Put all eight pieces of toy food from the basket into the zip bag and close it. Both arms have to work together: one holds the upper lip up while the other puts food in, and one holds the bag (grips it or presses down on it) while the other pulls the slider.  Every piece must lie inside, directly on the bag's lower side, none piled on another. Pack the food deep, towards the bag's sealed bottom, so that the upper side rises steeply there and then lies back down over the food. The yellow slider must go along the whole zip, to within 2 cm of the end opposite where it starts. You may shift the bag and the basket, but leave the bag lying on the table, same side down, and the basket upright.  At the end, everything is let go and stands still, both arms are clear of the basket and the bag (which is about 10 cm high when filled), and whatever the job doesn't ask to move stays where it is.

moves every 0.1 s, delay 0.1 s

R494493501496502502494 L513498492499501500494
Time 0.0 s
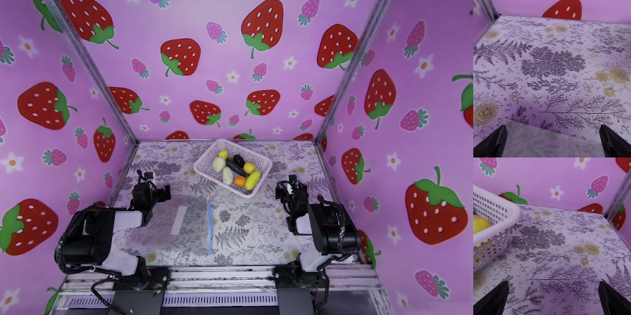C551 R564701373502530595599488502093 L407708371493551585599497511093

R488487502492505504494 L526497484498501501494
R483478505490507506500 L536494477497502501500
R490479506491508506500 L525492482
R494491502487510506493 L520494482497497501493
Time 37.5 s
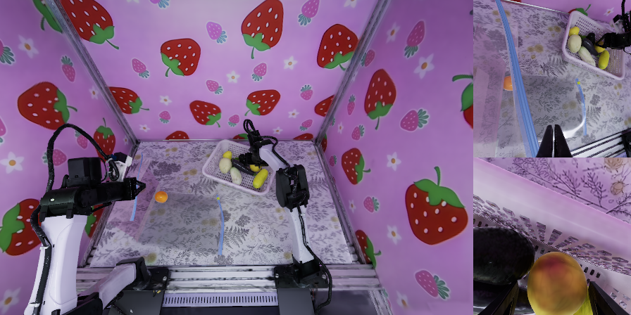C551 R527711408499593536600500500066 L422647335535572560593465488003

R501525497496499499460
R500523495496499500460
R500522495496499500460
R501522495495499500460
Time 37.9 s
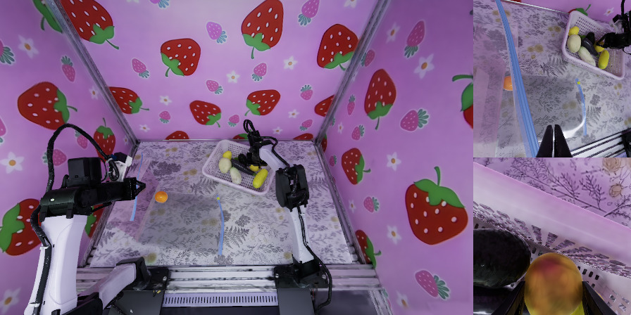C551 R527711409500593537600500500057 L422647335535572560593465488003

R501505490495499499490
R502489487495499499490
R502470484497496501490
R501451482499492502490
R501430480503487505490
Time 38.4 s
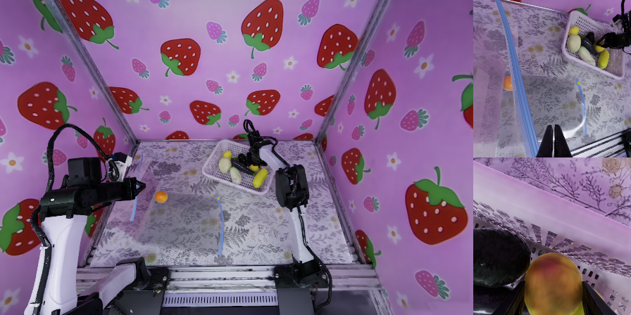C551 R527711408499593536600500502057 L422647335535572560593465488003

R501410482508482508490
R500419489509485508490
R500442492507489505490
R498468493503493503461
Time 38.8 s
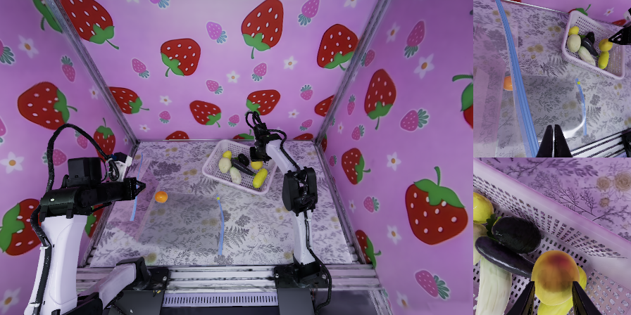C551 R528694406490591540599506512028 L422647335535572560593465488003

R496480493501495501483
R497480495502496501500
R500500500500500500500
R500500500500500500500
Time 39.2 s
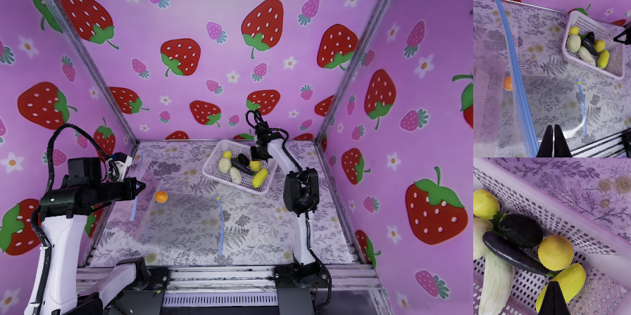C551 R528693404488592538599506515000 L422647335535572560593465488003

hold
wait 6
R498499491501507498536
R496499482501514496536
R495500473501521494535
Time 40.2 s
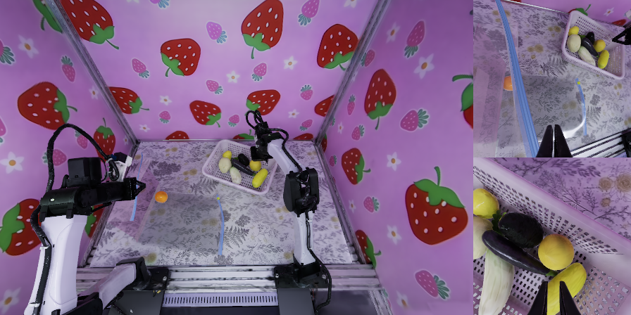C551 R528696402491593536599505511035 L422647335535572560593465488003

R493494473503524493513
R496490476506527492514
R501492477506529492508
R505497476505530491510
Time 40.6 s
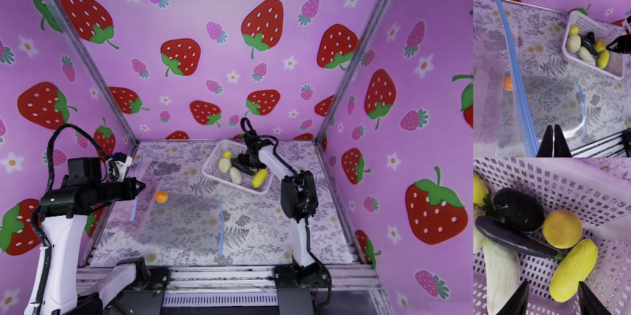C551 R523697393505593537600498492055 L422647335535572560593465488003

R507501476504530491506
R510499481504523492500
R511501482503521492505
R512503483502520492505
